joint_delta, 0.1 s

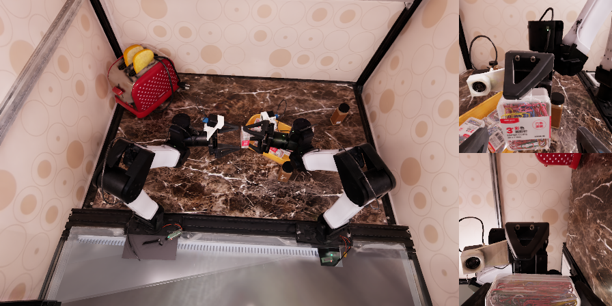R joints 31 95 36 58 -56 89, 285 -7 190, 13 99 -1, -2 -1 -100, 68. L joints -24 90 32 57 63 0, 264 32 201, 8 -100 0, -100 -8 1, 76. Camera -185 45 917, 48 0 -88, 5 -100 2

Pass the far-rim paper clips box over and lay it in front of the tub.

R500500500499500500486 L478530513503468486499
